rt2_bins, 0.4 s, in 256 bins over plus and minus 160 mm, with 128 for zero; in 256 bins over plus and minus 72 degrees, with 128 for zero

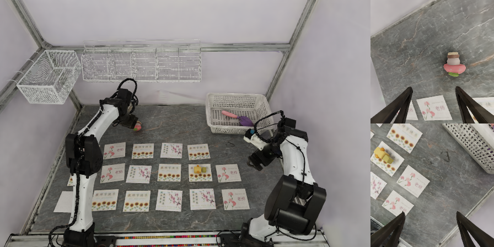R 299 -376 142, 25 22 -94, 64 -76 -1, 91. L 543 241 90, 38 16 -91, -24 -93 -26, 80. Camera -109 -56 883, 63 -2 -78, -2 -100 1

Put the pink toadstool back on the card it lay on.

0 128 128 128 128 128 128 0 142 117 114 115 124 134 34
